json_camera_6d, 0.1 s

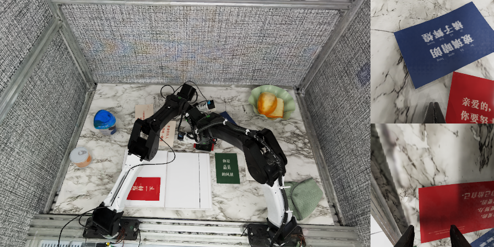R 85 96 1022, 4 37 93, 15 -92 36, 41. L 103 -16 1119, 72 36 60, 7 82 -57, 0. Camera 933, 0 -56 -83
{"right": {"position": [0.085, 0.096, 1.022], "rotation": [-0.988, -0.126, 0.090, 0.151, -0.921, 0.360], "gripper": 0.041}, "left": {"position": [0.103, -0.016, 1.119], "rotation": [0.691, -0.453, -0.563, 0.068, 0.816, -0.574], "gripper": 0.000}}

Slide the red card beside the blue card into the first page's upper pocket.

{"right": {"position": [0.086, 0.104, 1.032], "rotation": [-0.986, -0.125, 0.113, 0.157, -0.922, 0.354], "gripper": 0.040}, "left": {"position": [0.103, -0.010, 1.120], "rotation": [0.703, -0.447, -0.553, 0.070, 0.817, -0.572], "gripper": 0.000}}
